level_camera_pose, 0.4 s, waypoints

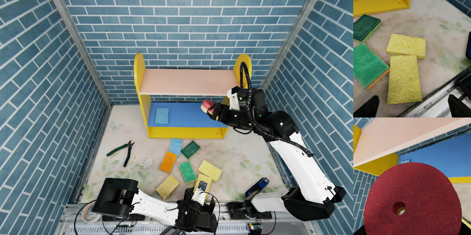R 165 486 419, -46 59 67, 84 54 10, 83. L 126 796 181, 45 58 68, 87 -12 -47, 93. Camera 894, 0 77 63, 100 0 0
R541621355454559567584554510083 L532699295545558568587488453093

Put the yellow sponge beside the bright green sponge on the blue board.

R543617358467556576592539511042 L528703296535558574591499458094
